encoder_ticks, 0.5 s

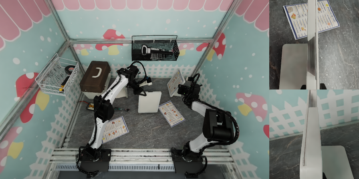R joints -8 94 50 24 -12 12, 480 -331 184, 93 9 -35, 0 -97 -26, 12. L joints -29 131 135 -79 42 46, 369 -26 218, -15 -67 -73, -97 -6 25, 12. Camera -119 48 881, 62 0 -78, 0 -100 0
1959,3121,2616,2320,1914,2188,12,1718,3535,3582,1152,2522,2574,12

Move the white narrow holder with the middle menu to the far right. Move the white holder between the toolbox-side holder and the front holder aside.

1959,3117,2617,2315,1910,2183,0,1718,3537,3591,1137,2543,2575,0
